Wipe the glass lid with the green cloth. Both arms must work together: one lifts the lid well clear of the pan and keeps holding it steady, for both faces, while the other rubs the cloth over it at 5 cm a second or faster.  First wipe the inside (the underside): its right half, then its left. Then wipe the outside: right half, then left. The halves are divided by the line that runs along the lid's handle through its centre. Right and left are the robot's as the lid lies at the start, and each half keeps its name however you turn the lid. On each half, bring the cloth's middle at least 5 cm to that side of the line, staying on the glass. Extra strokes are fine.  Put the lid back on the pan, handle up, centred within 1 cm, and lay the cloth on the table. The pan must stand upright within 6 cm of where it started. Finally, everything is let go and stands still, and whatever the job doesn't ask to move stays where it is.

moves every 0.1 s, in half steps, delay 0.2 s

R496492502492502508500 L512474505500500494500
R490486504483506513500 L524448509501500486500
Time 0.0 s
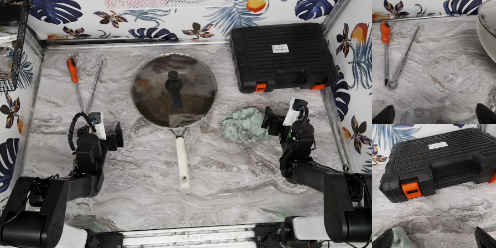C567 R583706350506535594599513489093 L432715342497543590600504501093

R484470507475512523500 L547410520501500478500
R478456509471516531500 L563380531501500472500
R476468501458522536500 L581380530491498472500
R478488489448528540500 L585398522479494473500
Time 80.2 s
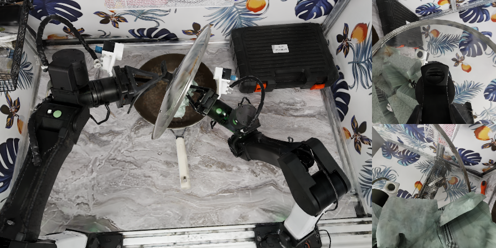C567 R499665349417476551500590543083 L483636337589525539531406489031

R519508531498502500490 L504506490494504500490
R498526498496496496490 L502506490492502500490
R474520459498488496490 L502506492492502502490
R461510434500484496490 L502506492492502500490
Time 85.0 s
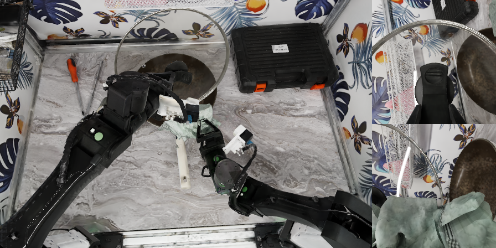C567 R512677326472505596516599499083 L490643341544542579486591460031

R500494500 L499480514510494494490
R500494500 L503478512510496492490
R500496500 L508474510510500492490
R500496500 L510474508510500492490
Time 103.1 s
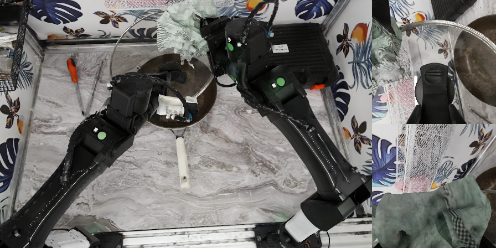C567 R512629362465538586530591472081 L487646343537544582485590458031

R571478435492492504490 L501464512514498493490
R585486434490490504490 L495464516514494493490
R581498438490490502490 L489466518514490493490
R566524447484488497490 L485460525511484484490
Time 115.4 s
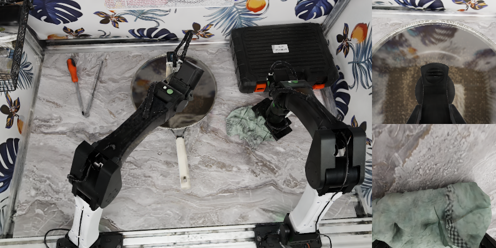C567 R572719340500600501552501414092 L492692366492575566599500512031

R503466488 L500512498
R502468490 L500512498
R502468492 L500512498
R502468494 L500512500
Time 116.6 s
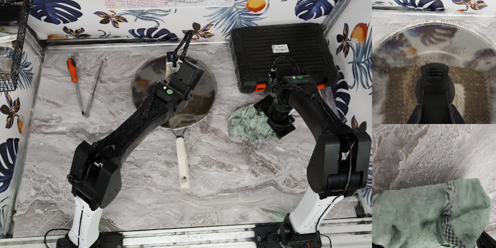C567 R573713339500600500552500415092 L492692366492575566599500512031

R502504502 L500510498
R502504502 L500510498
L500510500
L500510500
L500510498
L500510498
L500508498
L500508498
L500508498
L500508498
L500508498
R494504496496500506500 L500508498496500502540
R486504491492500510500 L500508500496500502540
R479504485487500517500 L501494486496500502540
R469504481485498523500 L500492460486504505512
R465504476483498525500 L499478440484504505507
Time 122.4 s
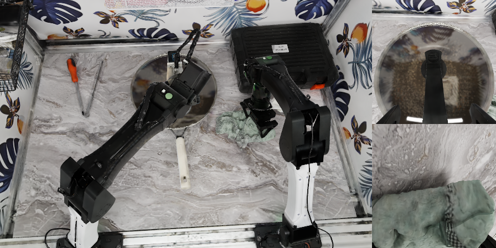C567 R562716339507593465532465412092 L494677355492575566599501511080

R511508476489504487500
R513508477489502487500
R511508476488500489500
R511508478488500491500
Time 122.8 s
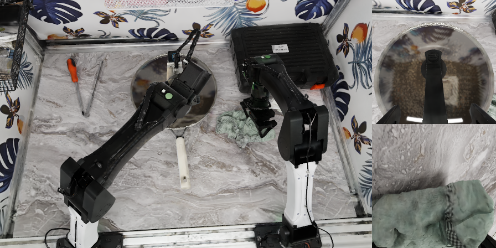C567 R562716339509593464529463412092 L494677355492575566599501511080

R511508478488500493500
R509506480490500496500
R507506480490500498500
R503506486492500500500
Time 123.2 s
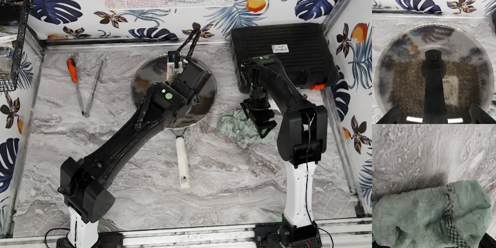C567 R563716338512592464528462412092 L494677355492575566599501511080

R496504494
R494502496
R494502496
R494502496
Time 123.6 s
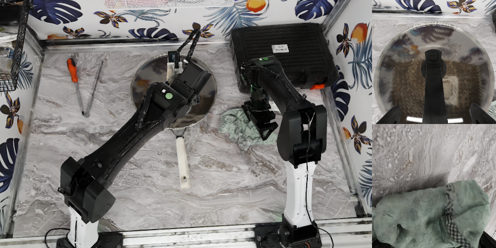C567 R564717336514591461527459413092 L494677355492575566599501511080

R494502498
R494502498
R494500498
R496500500
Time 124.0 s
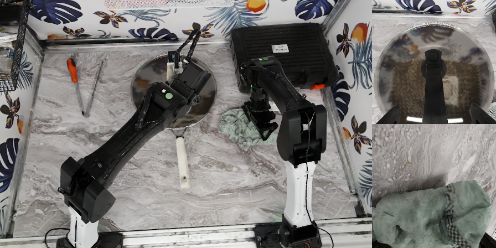C567 R564717336515591461527458413092 L494677355492575566599501511080

R496500500
R496500500
R494500500
R496500500
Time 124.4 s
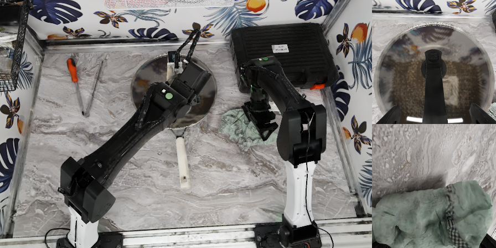C567 R564717336515591460527458413092 L494677355492575566599501511080

R496500502
hold
hold
hold
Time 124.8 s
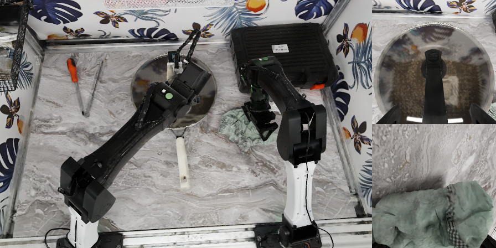C567 R564717336514590460527457414092 L494677355492575565599501511080

hold
hold
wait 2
R500502502512500503477
R500504500524500507477
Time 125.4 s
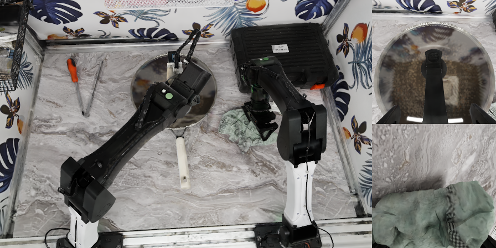C567 R564717336514590460527457414092 L494677355492575565599501511080

R502506498540500512483
R499520514557500515500
R498506534569500515500
R498504538567502515500
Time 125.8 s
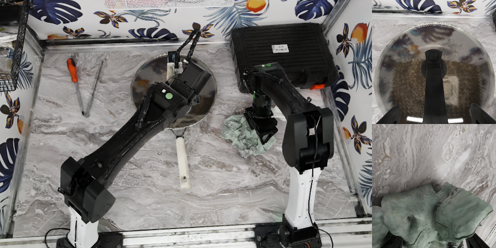C567 R564718330510593464529462412070 L494677355492575565599501511080

R500500546560504511500
R500498550552504508500
R500500554540504506500
R498500554534502504500
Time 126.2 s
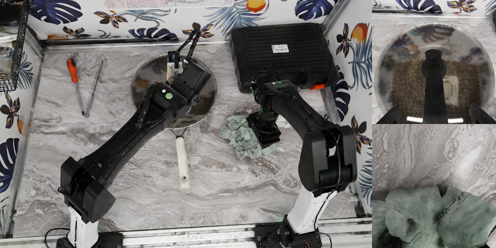C567 R564718328503599484531484406070 L494677355492575565599501511080

R498500554530502503500
R498500552530502501500
R498500552528504501500
R498500552528504501500
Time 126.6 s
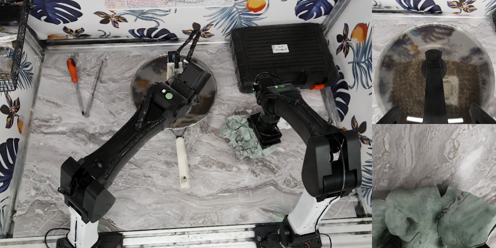C567 R564718327502599487531487406070 L494677355492575565599501511080

R498500552528504501500
R498500552528504501500
R498500552528504501500
R498500552528504501500
R498500552528504501500
R498500552528504501500
R498500552528504501500
R500500500500500500500
hold
R500500504
R500500504
R500500504
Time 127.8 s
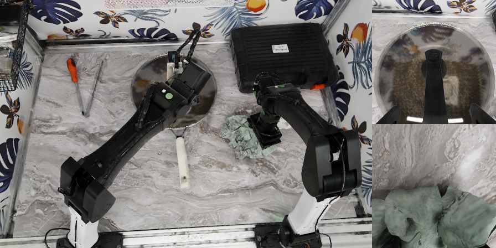C567 R564718327502599487532487406070 L494677355492575565599501511080

R502500504
R498484504504502500522
R496468502504502500522
R492450506506502498512
R493430516512502497500
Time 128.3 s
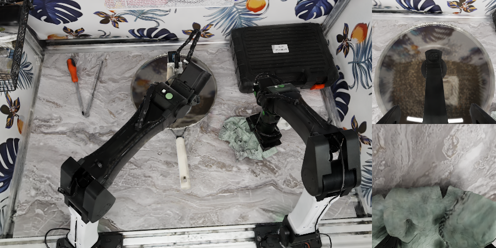C567 R563719326500599484532484407085 L494677355492575565599501511080

R495436526518502495500
R499450526520502495500
R505462524520504495500
R507464528522504495500
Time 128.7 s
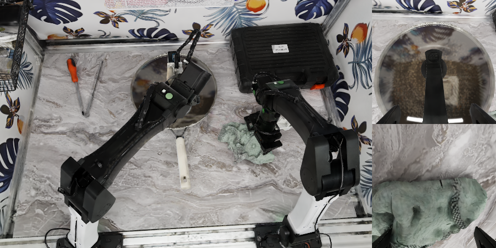C567 R562715324499598479533480408091 L494677355492575565599501511080

R505464532522504495500
R505464532524504495500
R505466532522504495500
R505472526520502495500
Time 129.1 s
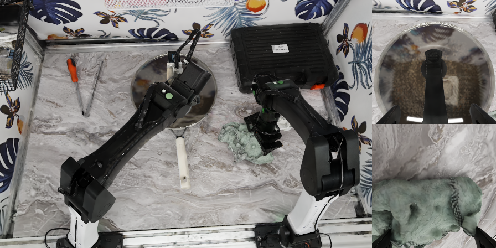C567 R562714324499598478533480408091 L494677355492575565599501511080

R505484522514502497500
R503498512506500496500
R502504506
R500504504
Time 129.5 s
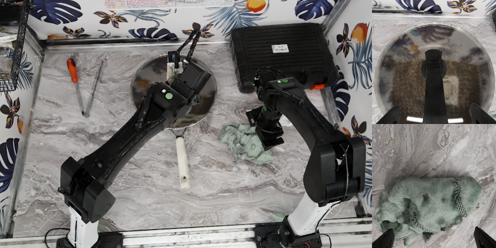C567 R562710326501599487531487406091 L494677355492575565599501511080

R500504502
R500504500
R500504500
R500504498
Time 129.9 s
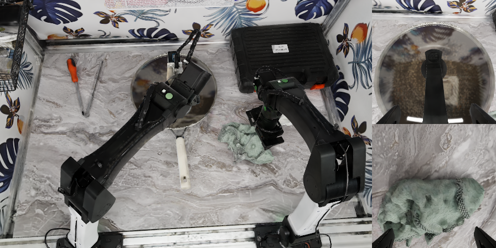C567 R562710327501599488531488406091 L494677355492575565599501511080

R500504498
R500506498
R500506498
R500504498
R500504498
R500480498
R500454498
R500424496
R501408488
R503418478
R505432472492500500500
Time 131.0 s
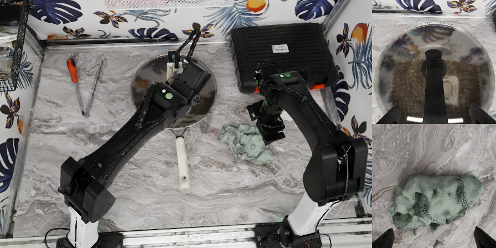C567 R562701330501600491531491405091 L494677355492575565599501511080

R505460470492500500500
R503476474494500500500
R503484480
R501486484
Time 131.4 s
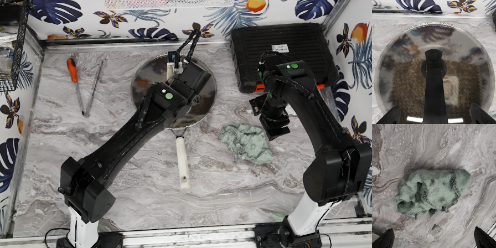C567 R562695329501599489531489406091 L494677355492575565599501511080

R501486488
R501486488
R500486490
R500488492
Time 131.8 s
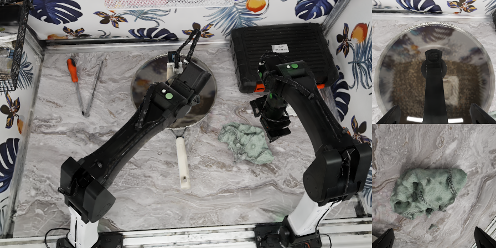C567 R562694328502599487531487406091 L494677355492575565599501511080

R500490496
R498496498
hold
hold
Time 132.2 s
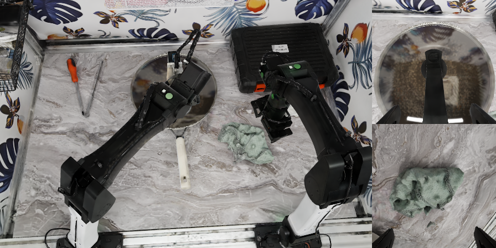C567 R562693327501599488531488406091 L494677355492575565599501511080

hold
hold
hold
hold
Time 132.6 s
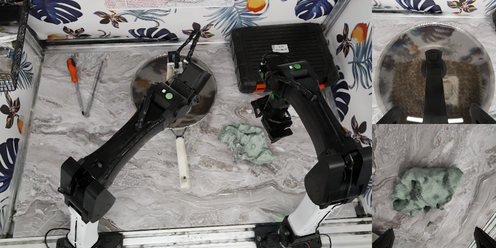C567 R562692327501599488531488406091 L494677355492575565599501511080

hold
hold
hold
hold
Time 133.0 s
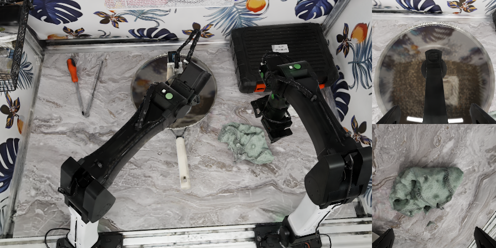C567 R562692327501599488531488406091 L494677355492575565599501511080

hold
hold
hold
hold
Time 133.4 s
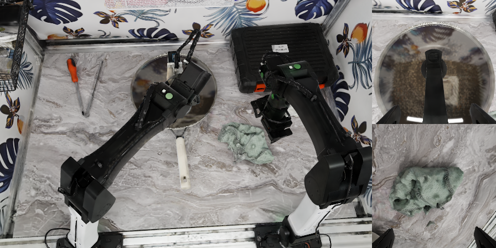C567 R562692327501599488531488406091 L494677355492575565599501511080

done
